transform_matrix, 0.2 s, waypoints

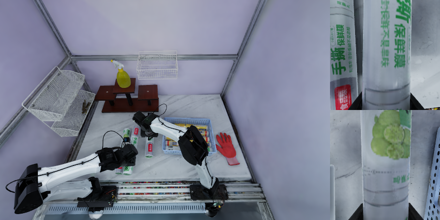R 321 28 102, 32 7 -94, 1 -100 -7, 46. L 165 133 93, 40 -9 -91, -3 -100 9, 47. Camera -119 -71 884, 63 0 -78, -1 -100 -1
right matrix: 0.947 0.010 0.322 0.321 -0.013 -0.998 0.070 0.028 0.322 -0.070 -0.944 0.102; gripper: 0.046
left matrix: 0.916 -0.033 0.399 0.165 0.005 -0.995 -0.095 0.133 0.400 0.089 -0.912 0.093; gripper: 0.047

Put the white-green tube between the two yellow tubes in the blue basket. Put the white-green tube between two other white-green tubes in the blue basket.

right matrix: 0.941 0.003 0.339 0.319 -0.019 -0.998 0.060 0.022 0.339 -0.063 -0.939 0.139; gripper: 0.000
left matrix: 0.908 -0.026 0.418 0.166 0.008 -0.997 -0.078 0.138 0.419 0.074 -0.905 0.115; gripper: 0.001
